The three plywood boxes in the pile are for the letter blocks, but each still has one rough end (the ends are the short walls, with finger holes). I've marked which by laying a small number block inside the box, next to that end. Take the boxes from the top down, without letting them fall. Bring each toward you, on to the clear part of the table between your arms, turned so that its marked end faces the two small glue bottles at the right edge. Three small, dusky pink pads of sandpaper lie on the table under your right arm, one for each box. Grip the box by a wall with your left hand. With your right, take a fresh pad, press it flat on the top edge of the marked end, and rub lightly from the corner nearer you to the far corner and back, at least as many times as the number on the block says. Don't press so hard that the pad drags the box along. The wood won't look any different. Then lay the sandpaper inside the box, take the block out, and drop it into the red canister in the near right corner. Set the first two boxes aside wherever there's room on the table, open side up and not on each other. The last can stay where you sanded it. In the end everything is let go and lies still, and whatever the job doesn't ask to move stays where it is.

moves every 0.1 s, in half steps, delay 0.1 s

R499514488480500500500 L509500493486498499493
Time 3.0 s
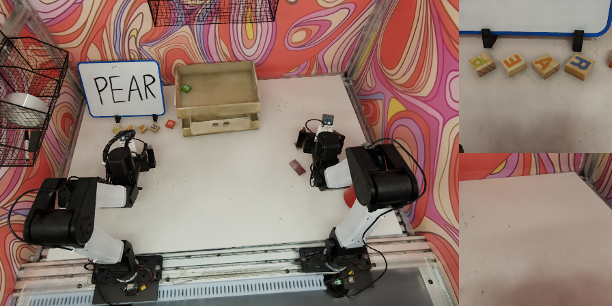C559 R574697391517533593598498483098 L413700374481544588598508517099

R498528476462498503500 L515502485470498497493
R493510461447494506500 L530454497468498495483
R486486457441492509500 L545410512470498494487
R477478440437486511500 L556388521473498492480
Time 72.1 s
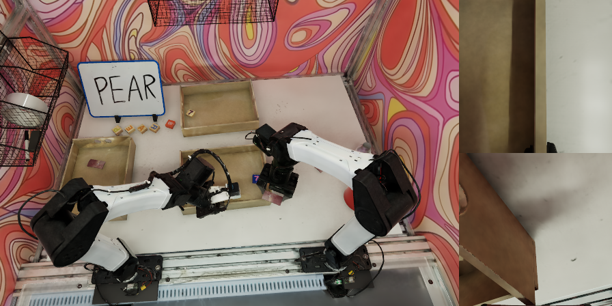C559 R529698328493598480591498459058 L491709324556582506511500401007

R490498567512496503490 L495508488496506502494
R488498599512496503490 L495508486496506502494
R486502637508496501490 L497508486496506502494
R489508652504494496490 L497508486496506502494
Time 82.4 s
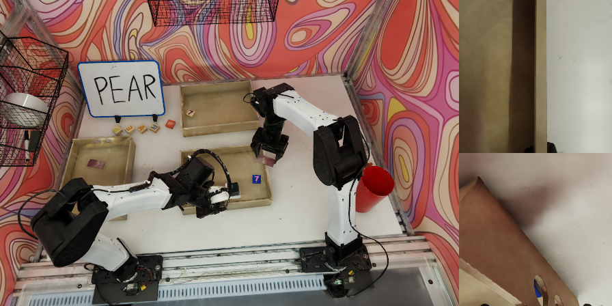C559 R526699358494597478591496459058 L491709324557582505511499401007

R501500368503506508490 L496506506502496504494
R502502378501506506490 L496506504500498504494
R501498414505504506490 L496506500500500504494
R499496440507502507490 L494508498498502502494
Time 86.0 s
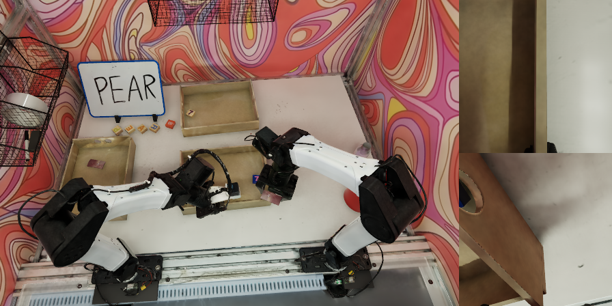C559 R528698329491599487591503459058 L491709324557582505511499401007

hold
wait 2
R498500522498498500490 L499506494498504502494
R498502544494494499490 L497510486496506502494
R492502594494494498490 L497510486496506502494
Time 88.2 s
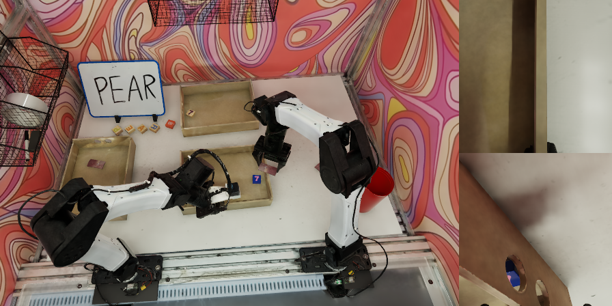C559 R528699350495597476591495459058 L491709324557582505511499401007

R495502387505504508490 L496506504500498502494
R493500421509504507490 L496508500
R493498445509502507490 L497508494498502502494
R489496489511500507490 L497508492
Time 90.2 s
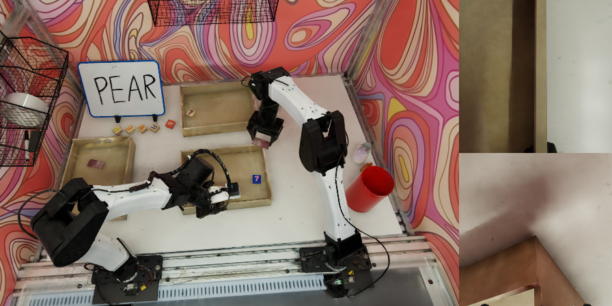C559 R524698376493598481591499458058 L491709324557582505511499401007

R498496355498502506490 L495506512502494504494
R497504347498502506490 L495506510502494504494
R494502355503504508490 L495506508502494504494
R494500375505504508490 L496506506502496504494
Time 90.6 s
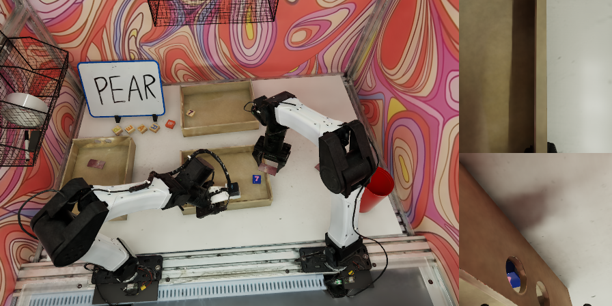C559 R527699350495597476591495459058 L491709324557582505511499401007

R498502385505504508490 L496506504500498504494
R495500421509504507490 L494508501
R495498445509502507490 L496508496498500502494
R489496489511500507490 L497508492498502502494
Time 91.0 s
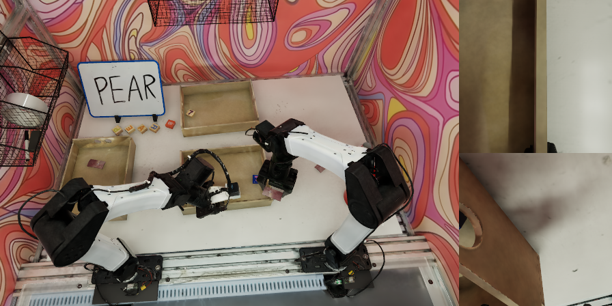C559 R529699331494598480591497460058 L491709324557582505511499401007

R488498519510498505490 L497508490498504504494
R487502559508498503490 L495510490496504504494
R486502589506496501490 L495510488496504502494
R483504627502496500490 L495510488496504502494
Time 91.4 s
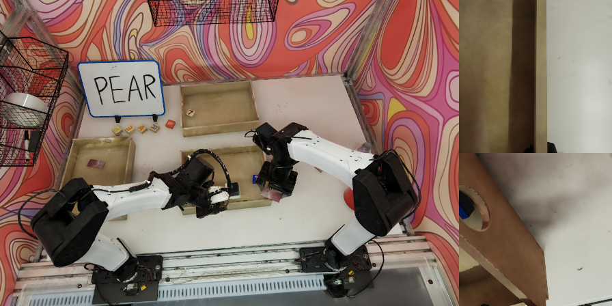C559 R528698333492598484591501460058 L491709324557582505511499401007

R486506643498494500490 L495510488496504504494
R488506645494494498490 L495510488496504504494
R490506640490492497490 L495510490
R492506618488492495490 L495508492
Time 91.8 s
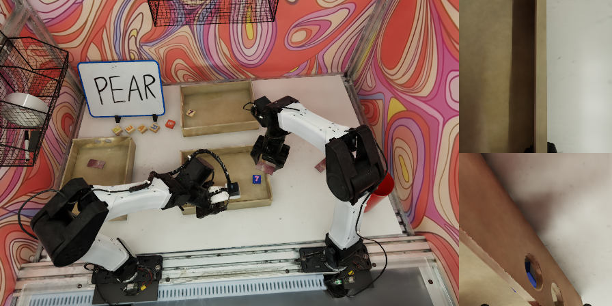C559 R524699358490599487591503458058 L491709324557582505510499401007

R496506600484494495490 L495508494498502504494
R500502566480494494490 L494508498500500504494
R502498544478496496490 L494508501500498504494
R503496506480496496490 L494508505500496504494
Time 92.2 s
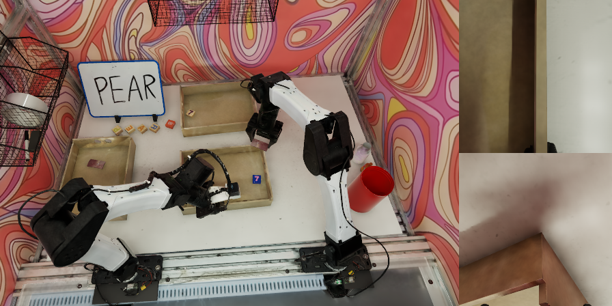C559 R522698378490599486591503458058 L491709324557582505510499401007

R502494480484498499490 L493506509502494504494
R503502438486498501490 L493506509502494504494
R503506414490500503490 L495506510502494504494
R502502378496502506490 L495506510502494504494
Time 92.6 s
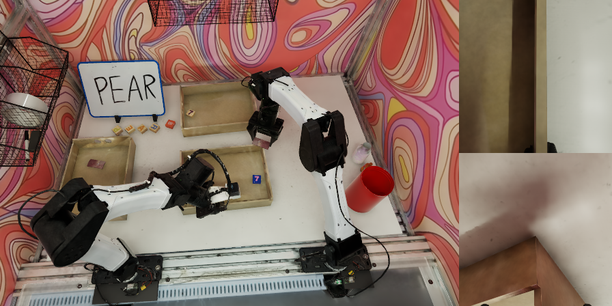C559 R524699377493598481591499458058 L491709324557582505510499401007

R500496354496502506490 L495506510502494504494
R495502349499502506490 L495506510502494504494
R494502361505504508490 L495506510502494504494
R494502377511506509490 L495506508502496504494
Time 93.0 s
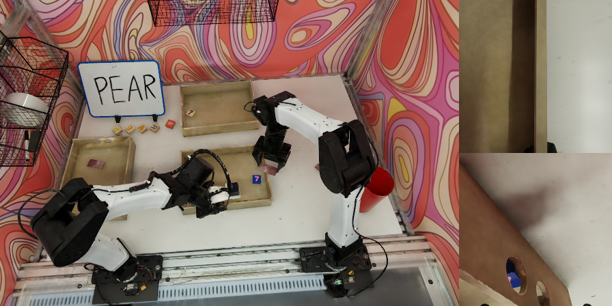C559 R527699350495597476591495459058 L491709324557582505510499401007

R495502389515506509490 L496506504
R495498421515504507490 L498504502500500502494
R492496449515502507490 L500502502500500500494
R490496479511502507490
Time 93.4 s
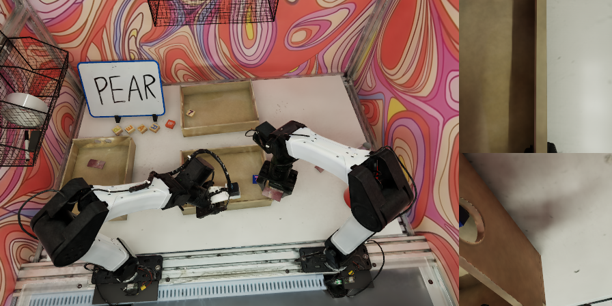C559 R529699331493598483591499460058 L491709324557582505510499401007

R495500492508502503490
R496500500
R496500502
hold
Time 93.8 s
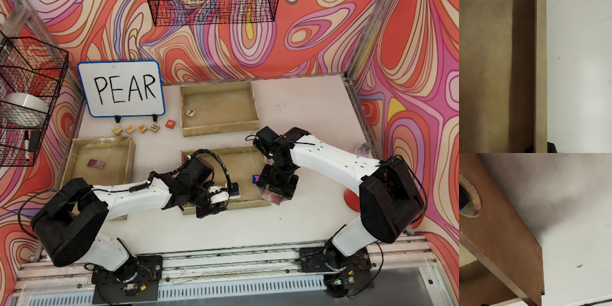C559 R528698329491599487591503459058 L491709324557582505510499401007

hold
hold
R500488498500496500490
R504476496496494498490 L500500500
R505460508498478498490
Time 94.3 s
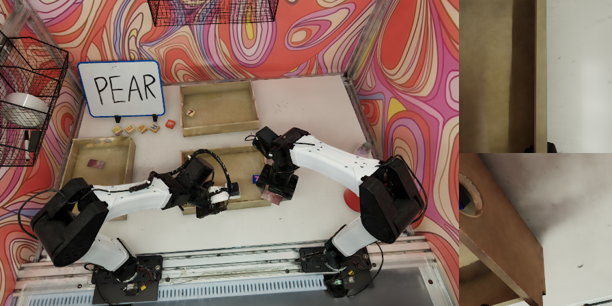C559 R528698329491599487591502459058 L491709324557582505510499401007

R502444522498464498490
R494454544500432500490
R493474556496404496490
R495496564495388494490
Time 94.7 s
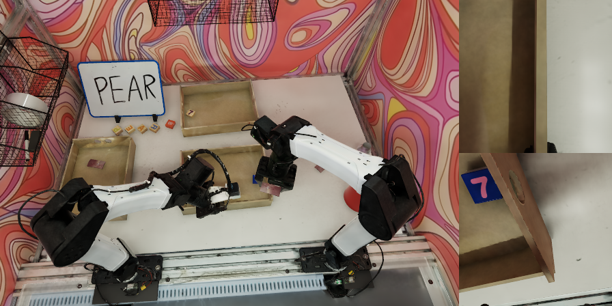C559 R526690333492599488597505477058 L491709324557582505510499401007

R492502568495380494490
R485504565497378494490
R477506562498376496490
R466516551498376496490
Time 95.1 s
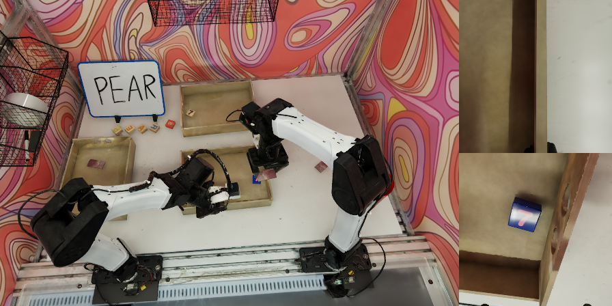C559 R523690345501599487595503530058 L491709324557582505510499401007

R456524544497376494490
R447532536496384496490
R443538535498392496490
R455548530498416498490
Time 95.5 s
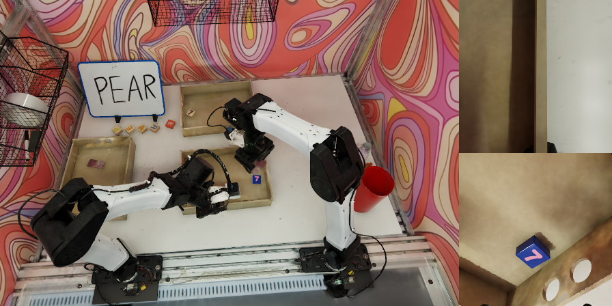C559 R515693353509599492564500577058 L491709324557582505510499401007

R459554529502438500490
R472564522502462502490
R481572516500480502490
R492578505496490500490
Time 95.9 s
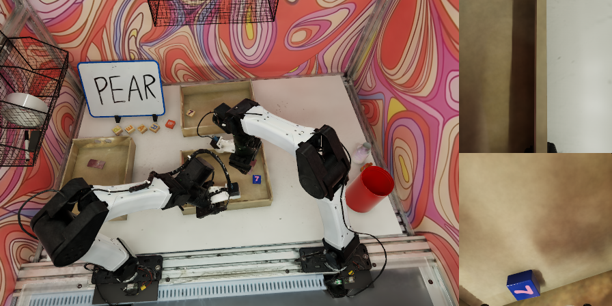C559 R510699356511599497540499592058 L491709324557582505510499401007

R498582500494494498490
R500564496492496497509
R502546494492496497500
R502520494492498497516
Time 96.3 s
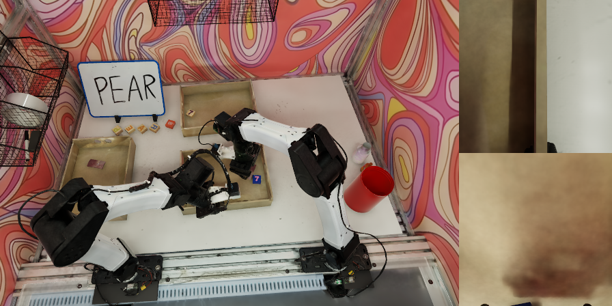C559 R510708356512599496538499593058 L491709324557582505510499401007

R505506490492500495515
R505484486492512497509
R505462484494524499500
R508454481498550506500
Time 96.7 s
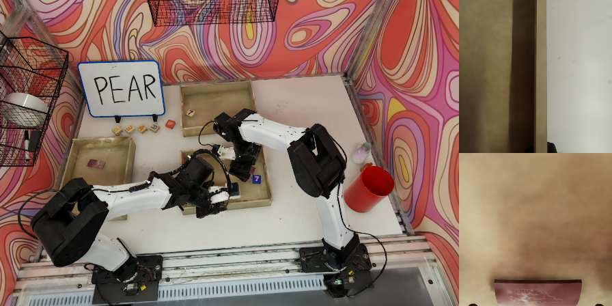C559 R511708355513599495540500592073 L491709324557582505510499401007

R510450477503574510500
R517452469505590512500
R521460462505598512500
R523470462503602512500
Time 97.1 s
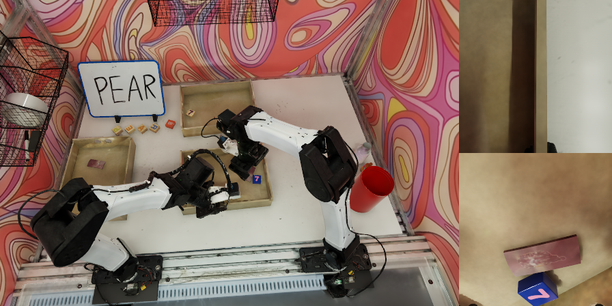C559 R513701352509599496566497575073 L491709324557582505510499401007

R523474464505604512500
R521474466507602513500
R519472467509598511500
R519480467507580511495
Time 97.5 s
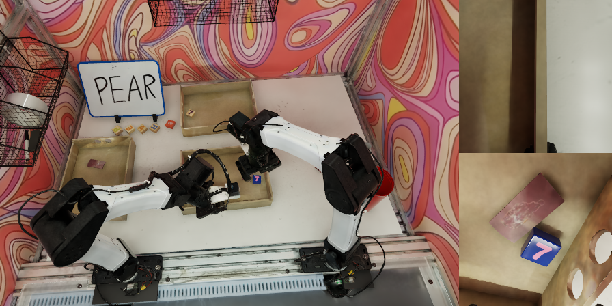C559 R519696345504600498593497536073 L491709324557582505510499401007

R521488466505562508495
R525504460501538506486
R528512456499520506489
R521512464499508506492
